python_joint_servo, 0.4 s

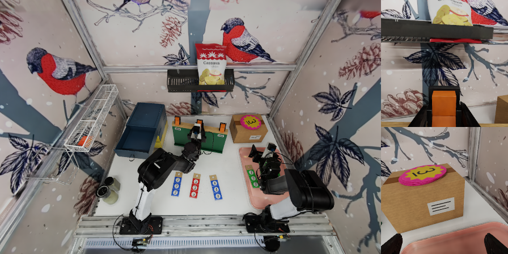R joints -4 89 11 70 8 6, 362 -353 127, 97 -20 -15, -22 -97 -9, 96. L joints -41 119 59 79 -28 9, 453 11 237, 94 -20 26, -21 -98 0, 34. Camera -116 61 899, 64 0 -77, -1 -100 -1
right.servo_j([-0.064, 1.547, 0.188, 1.224, 0.143, 0.109])
right.gripper.move(0.096)
left.servo_j([-0.713, 2.086, 1.024, 1.385, -0.487, 0.153])
left.gripper.move(0.034)

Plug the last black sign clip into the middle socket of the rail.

left.servo_j([-0.714, 2.074, 1.027, 1.356, -0.491, 0.142])
left.gripper.move(0.046)
